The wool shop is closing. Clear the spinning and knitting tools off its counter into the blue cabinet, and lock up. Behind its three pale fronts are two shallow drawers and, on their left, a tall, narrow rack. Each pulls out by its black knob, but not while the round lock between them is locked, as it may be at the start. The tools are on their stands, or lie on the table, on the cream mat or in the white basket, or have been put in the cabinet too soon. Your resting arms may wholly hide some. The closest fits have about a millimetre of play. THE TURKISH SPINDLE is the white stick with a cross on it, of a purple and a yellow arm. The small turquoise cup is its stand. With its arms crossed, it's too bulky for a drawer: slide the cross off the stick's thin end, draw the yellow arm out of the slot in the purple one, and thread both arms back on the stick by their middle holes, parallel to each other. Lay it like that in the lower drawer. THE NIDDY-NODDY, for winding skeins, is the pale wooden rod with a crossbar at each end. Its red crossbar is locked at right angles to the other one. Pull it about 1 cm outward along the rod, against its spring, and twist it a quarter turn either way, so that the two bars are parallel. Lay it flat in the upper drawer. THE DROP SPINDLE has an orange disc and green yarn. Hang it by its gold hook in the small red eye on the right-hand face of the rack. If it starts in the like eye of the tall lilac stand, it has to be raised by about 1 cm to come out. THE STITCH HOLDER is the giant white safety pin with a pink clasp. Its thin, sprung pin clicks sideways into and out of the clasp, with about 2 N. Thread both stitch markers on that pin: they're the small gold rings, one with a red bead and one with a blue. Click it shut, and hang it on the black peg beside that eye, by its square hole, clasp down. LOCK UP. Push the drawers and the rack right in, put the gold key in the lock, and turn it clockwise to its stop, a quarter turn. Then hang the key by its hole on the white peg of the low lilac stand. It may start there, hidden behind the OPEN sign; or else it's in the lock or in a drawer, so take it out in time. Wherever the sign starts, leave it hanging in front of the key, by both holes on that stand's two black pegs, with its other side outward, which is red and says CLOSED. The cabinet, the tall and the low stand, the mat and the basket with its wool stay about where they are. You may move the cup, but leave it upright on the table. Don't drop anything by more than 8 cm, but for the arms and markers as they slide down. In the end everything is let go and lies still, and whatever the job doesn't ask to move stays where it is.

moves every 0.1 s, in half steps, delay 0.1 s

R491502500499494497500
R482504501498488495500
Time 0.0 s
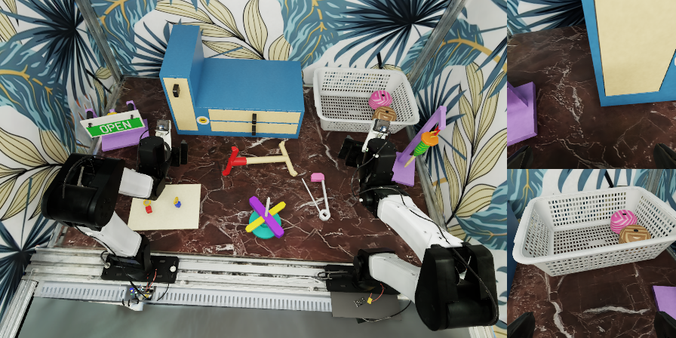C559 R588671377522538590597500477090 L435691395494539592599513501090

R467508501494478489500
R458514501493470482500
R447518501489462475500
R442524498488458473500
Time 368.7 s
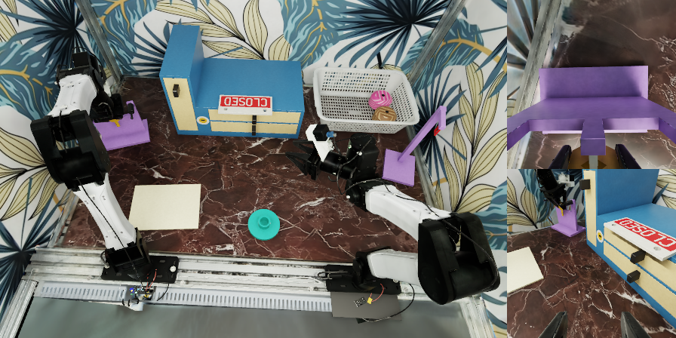C559 R535664364417520551552499585040 L391682406486593533595504530031

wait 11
L501500498
L501498498
L501498498
L501496498
L501494498
L501492498
L501490498
L501490498
L501490498
L501490498
L501490498
L500490500
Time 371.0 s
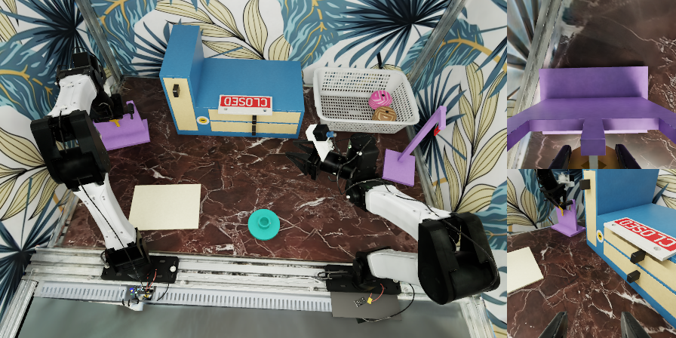C559 R535664364417520551552499585040 L391682406486593533595504530031

L499490502
L498490505
L498492505
L497494507
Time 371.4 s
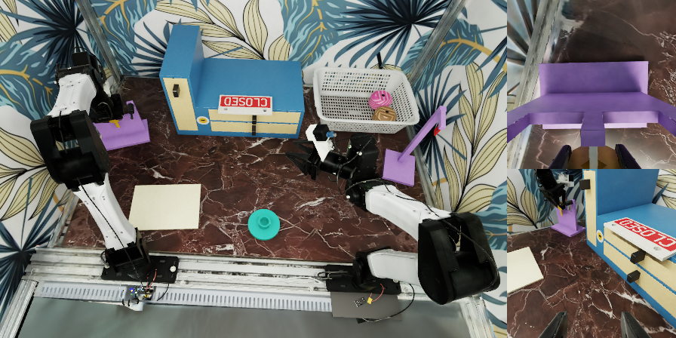C559 R535664364417520551552499585040 L392682405486594532595504530031

L496494509
L497496507
L497496507
L498498505
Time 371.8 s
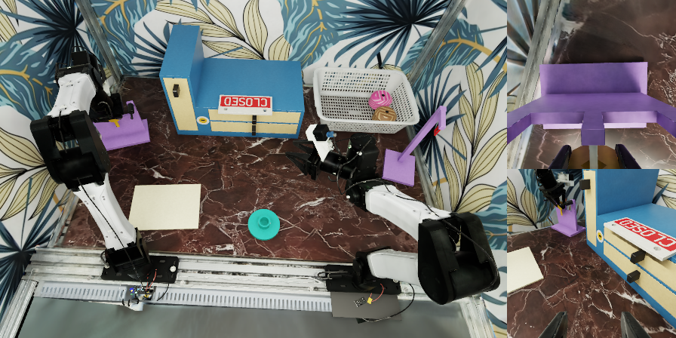C559 R535664364417520551552499585040 L392681405486594532595504530031

L498498505
L498498505
L498500504
hold
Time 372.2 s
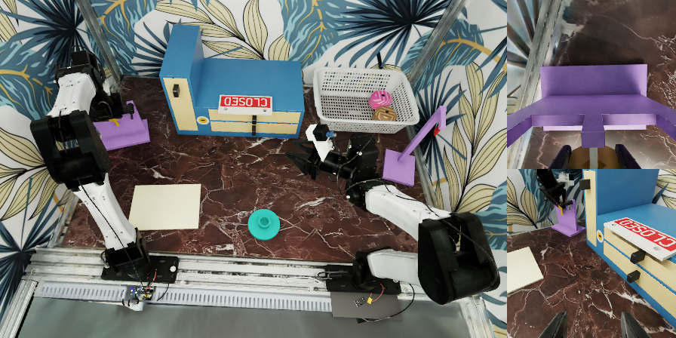C559 R535664364417520551552499585040 L392681406486593533595504530031

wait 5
L501502498
L502502496
L501502494
L502502490
L504502486
L505502483
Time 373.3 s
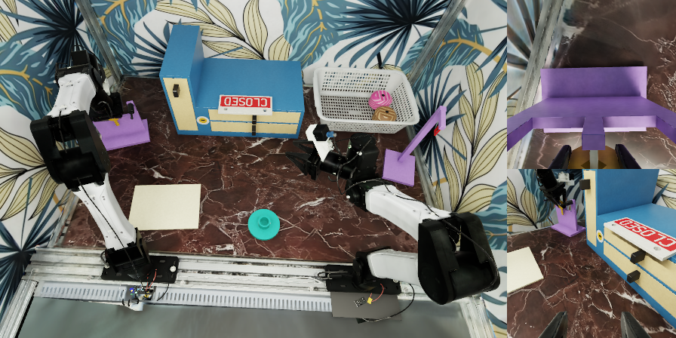C559 R535664364417520551552499585040 L391682406486593533595504530031

L506496481
L504492480
L506492476
L507494475
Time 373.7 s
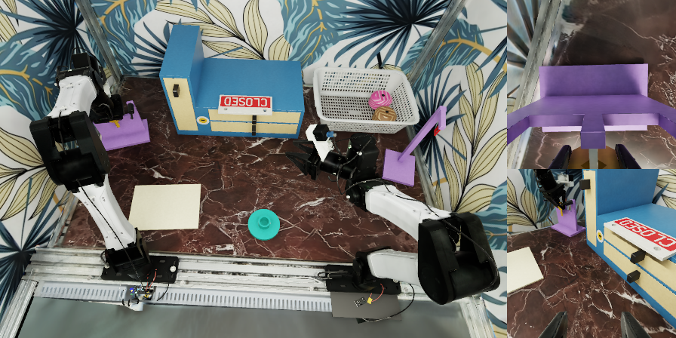C559 R535664364417520551552499585040 L392682406486593534595504530031

L508494471
L508496473
L506496476
L504496480
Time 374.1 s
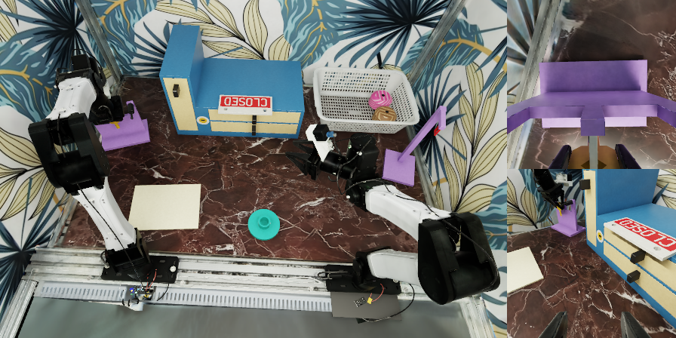C559 R535664364417520551552499585040 L392682404486593534595503530031

L504496480
L504496482
L504496482
L504496486
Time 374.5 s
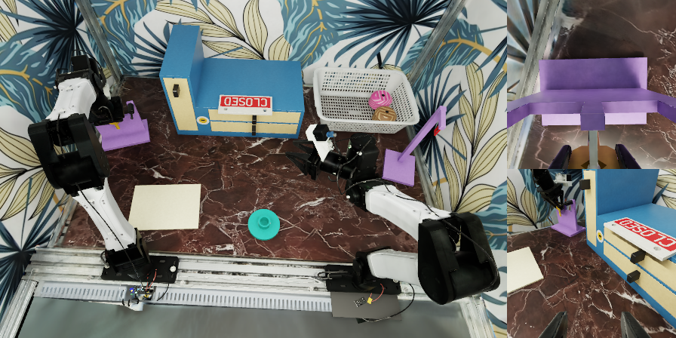C559 R535664364417520551552499585040 L393682403486593534595503530031

L502496490
L502496496
hold
hold
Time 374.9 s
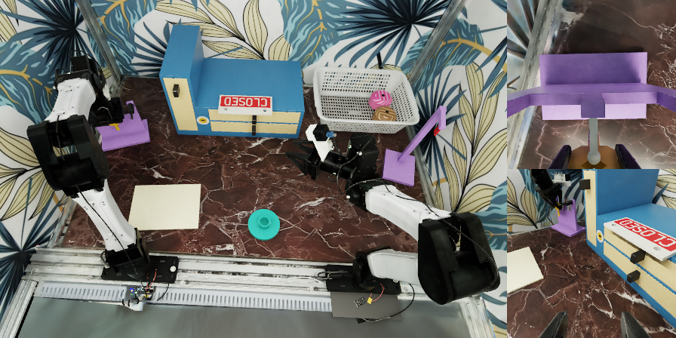C559 R535664364417520551552499585040 L393681401486593533595503530031

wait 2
R498498499496500505500 L502498496
R498496499494500508500 L503496488
R496494498484500517500 L517488477507502499490
R493496495474502524500 L527480468514506498490
R492500492466502529500 L545474463523512497490
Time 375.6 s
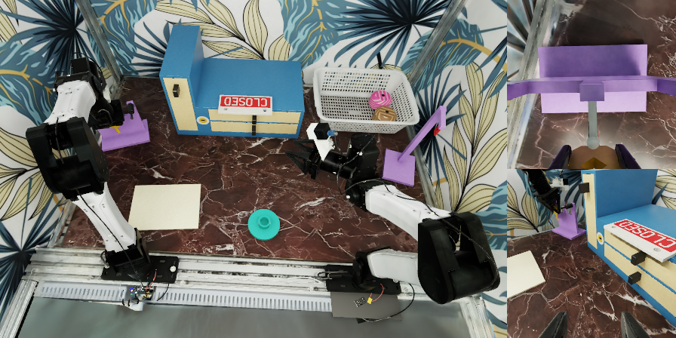C559 R534663364416518551553506585040 L395681396487593533595503530031

R493502490462502531500 L558470469531516494490
R492500492466500527500 L556474483528518495490
R492498492469500526500 L562478488531520494490
R493496490469500526500 L571480492534524493490
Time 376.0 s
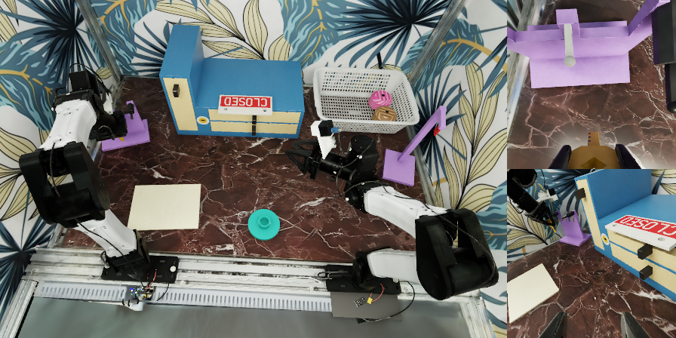C559 R534663364415515550553526581040 L402677388491589544597498525031

R493498490469500526500 L574484487532522492490
R491502490466500527500 L578474493536524492490
R491500490466500527500 L580470498541524492490
R491500490469498526500 L574474500536522492490
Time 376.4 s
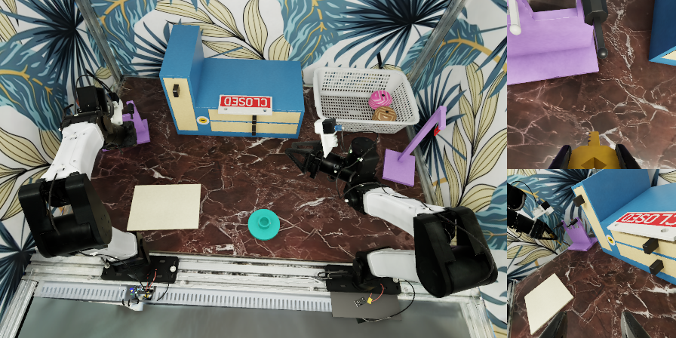C559 R533663363414513550550544575040 L414676382499583556599492514031

R491498490469500526500 L578470502536522492490
R490498489468500528500 L582466508539522491490
R490500489472500525500 L577470508535520489490
R492498492469500526500 L581468509538520488490
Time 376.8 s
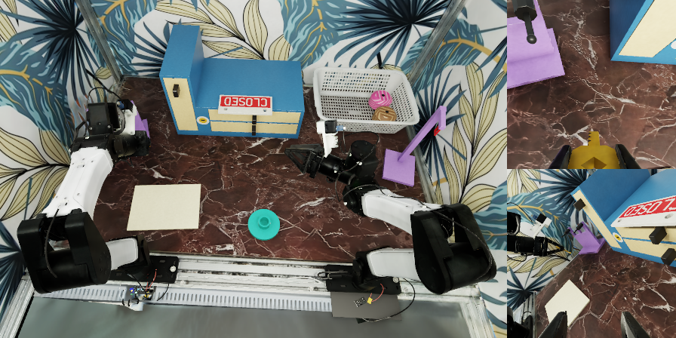C559 R532663361413510548544561566040 L426674378508574567599489500031

R494498493468502528500 L584462513541520487490
R494496493472502525500 L578464510538518488490
R494498493469502526500 L582458512539518486490
R493498495469502526500 L583454515541518485490
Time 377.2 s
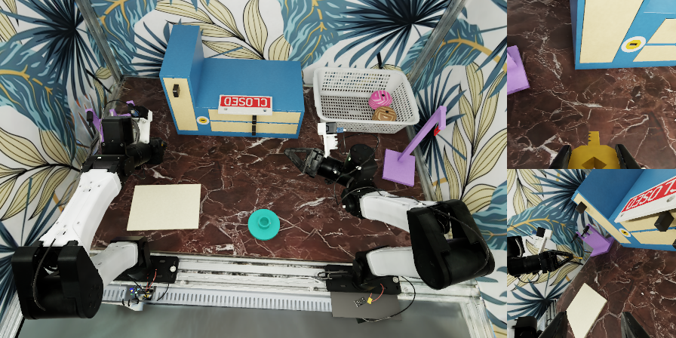C559 R531662360412507547536574556040 L439672377519562576598486487031

R495500496470504524500 L579458515539516486490
R495500496470504524500 L580460511537516486490
R495498496469504526500 L580460511537514486490
R497498497472504525500 L577462510534514487490
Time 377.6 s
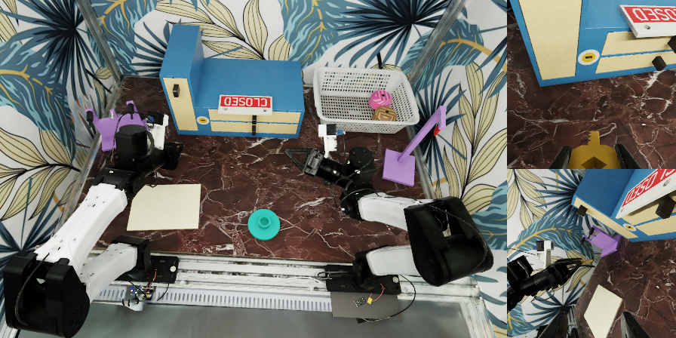C559 R530662360412504548528586543040 L453670375531550581595483474031

R497500497469504526500 L581460509535514485490
R497496497468504528500 L582456512538514484490
R495496496472504525500 L578456512537512486490
R495496496469506526500 L580454511538514484490
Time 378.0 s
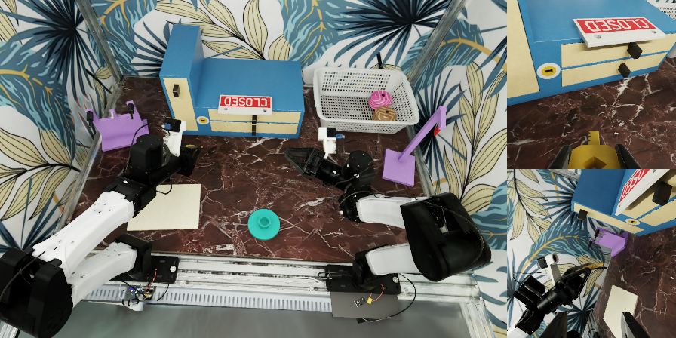C559 R530662359412502548518594529040 L467669374543539581590483460031

R497498497469506526500 L582450512540514483490
R499500497470506524500 L578450512539512482490
R498500499469506526500 L581446509541514481490
R496498498468506528500 L584440508544514480490
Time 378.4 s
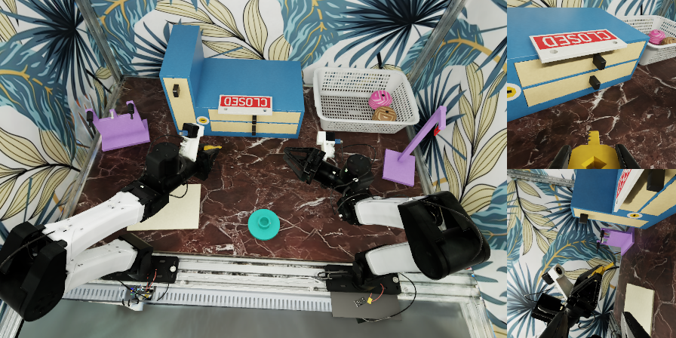C559 R529662358413500550508599514040 L479667373553528580585484449031

R497498497472504525500 L576440505541514481490
R498498499469506526500 L580438502544514480490
R498498499469506526500 L579432500546514479490
R496500498472504525500 L575438498545514478490
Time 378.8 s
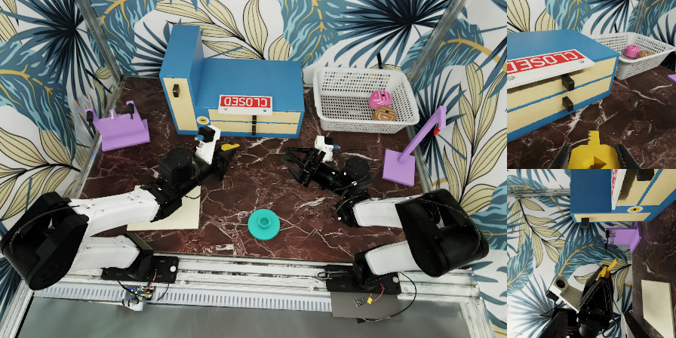C559 R528661358414498552496600498040 L493665373562514577579488439031

R492502503476504520489 L568442495541514481490
R490500509481504518489 L556440496537510481490
R486496511485502513493 L550444496532510481490
R488492512491502511500 L545446498529508484490
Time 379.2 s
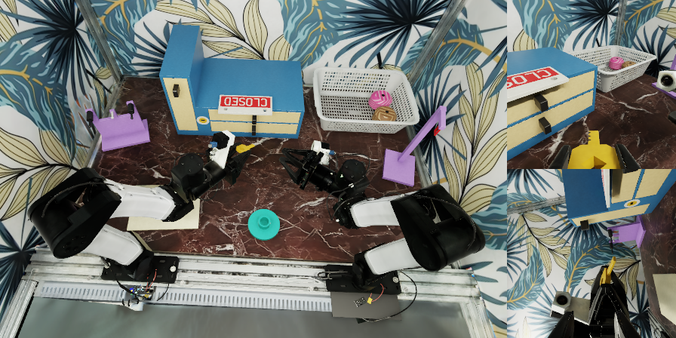C559 R527663358415498552489598485030 L502664371568503573573493432031

R489486515495502511500 L539448502526506485490
R491484511499502508500 L530452502521504487490
R490484513501502507500 L526460501518504488490
R489482515502502505500 L526468501516504489490
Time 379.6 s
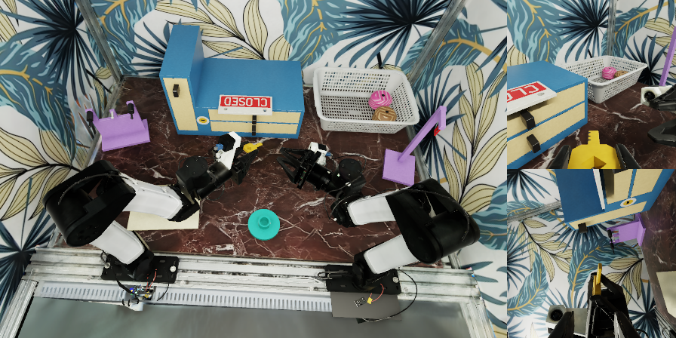C559 R526663360415498553486597481029 L506661371570497571571496430031

R486484518504502506500 L529476499514504493490
R486486518 L530478500512506492490
R486488518 L529476499512506492490
R490484513 L523476502512504492490
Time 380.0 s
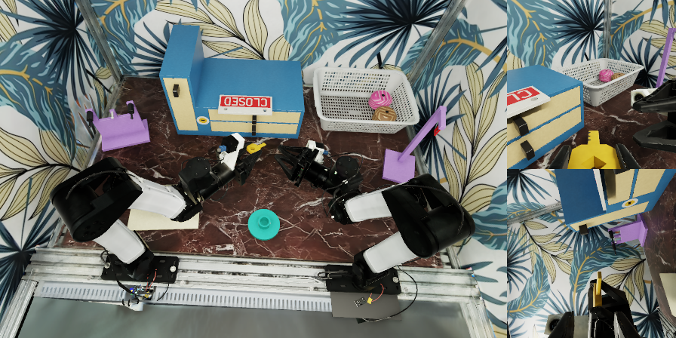C559 R524663362415498553485597479029 L508661370571495570570497429031

R493482510505502502500 L519476502510502491490
R495484507 L515476500510502491490
R496486505 L514476502510502491490
R496488505 L512476503508502492490
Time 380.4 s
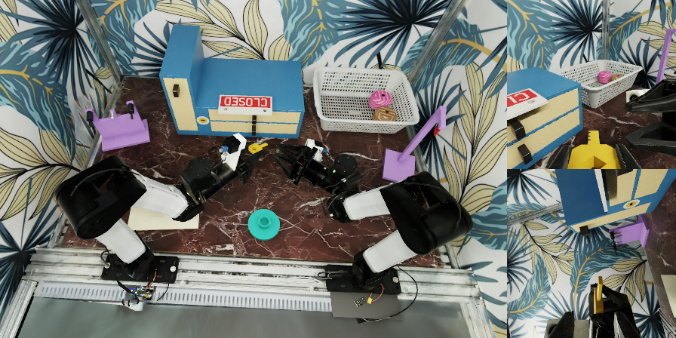C559 R524663363415497553484597480029 L509661370572494569569498428031

R497488503 L512478503508502492490
R497490503 L510480502507502494490
R499492502 L507488499504502495490
R499494502 L505494498
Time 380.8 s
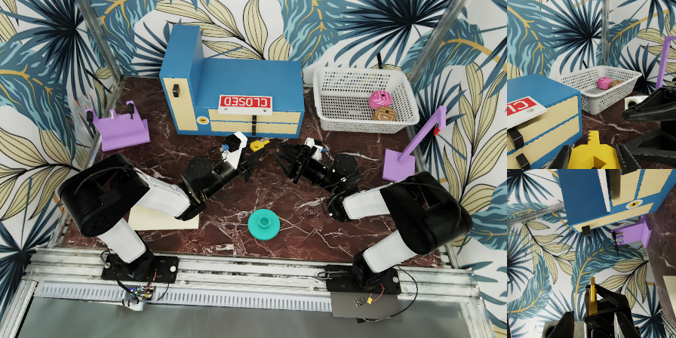C559 R523662363416496553484597481029 L510658371572490569569498428031

R500496500
hold
hold
hold
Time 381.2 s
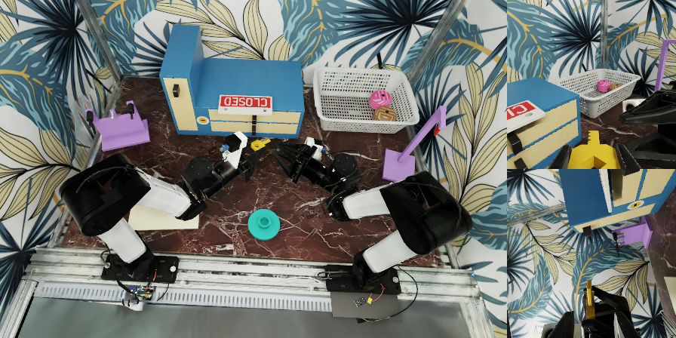C559 R523661363416496554483597482029 L511657371572489568569498427031

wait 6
R499500502
R497500503
R493500506
R489498510
R485500513
R484506517
R480514520495502496500
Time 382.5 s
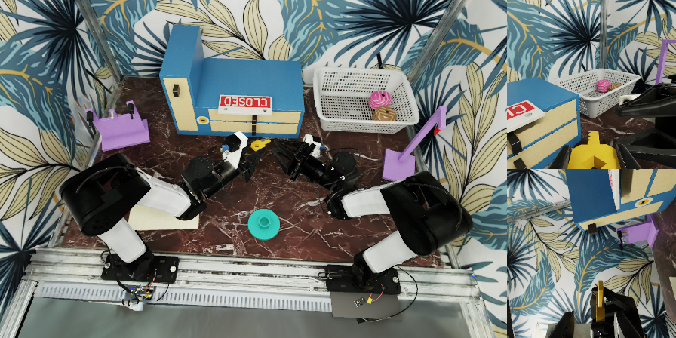C559 R521658364415493553482597484029 L511658371572489568569498427031

R480518520493504495500
R486518518495504496500
R487520519495504498500
R487520519495502498500
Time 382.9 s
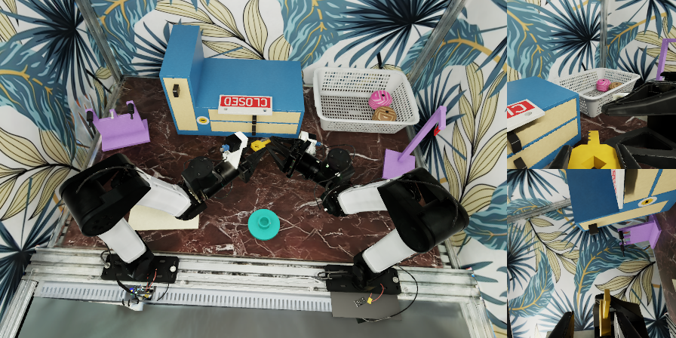C559 R519658366416494553483597484029 L511658371572490568569498427031

R486516518
R487512514
R490514513
R493516510
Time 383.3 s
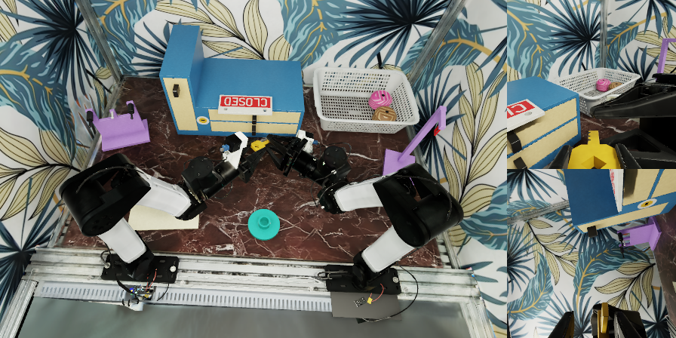C559 R517658367416494553483597484029 L511658371572490568569498427031

R496516509
R497514507
R497514507
R497516507495502498471
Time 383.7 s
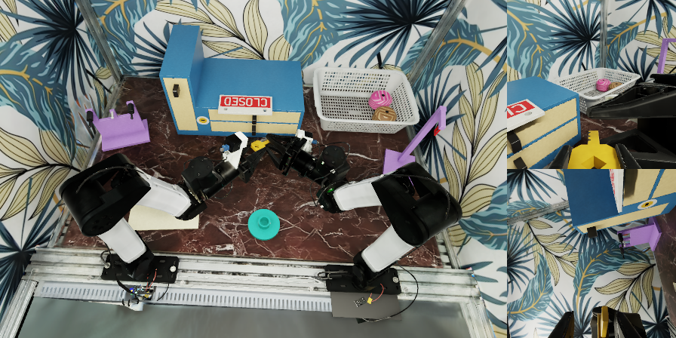C559 R516659368416494553483597484029 L511658371572490568569498427031

R498514505495502498471
R498510504496500498488
R501504503
R501504503
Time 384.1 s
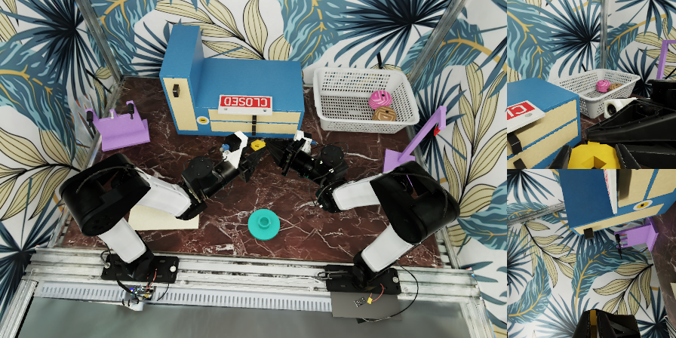C559 R516660368416496553484597482004 L511657371572489569569498427031

R501504503
R501504503
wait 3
L500508500498500504515
L500516500497500507515
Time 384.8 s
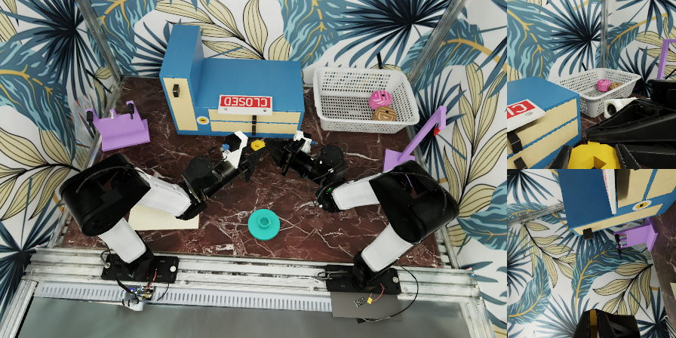C559 R516660368416496553484597482004 L511658371572490569569498428032

L500528500490500513513
R501494498 L500538500485500520500
R501490498 L498534499478500525500
R500490496 L495520498477500527500
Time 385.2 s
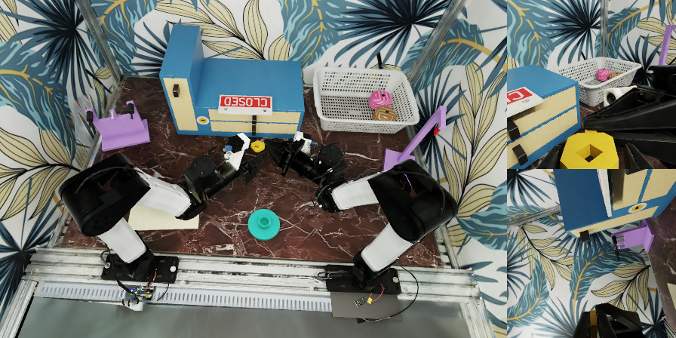C559 R516662369416497554484597480004 L511664371573501569569498427045

R500490496 L495504498475500526500
R500490496 L492506499473502527500
R499490497 L491516496468502532500
R499490497 L489522495468502534500
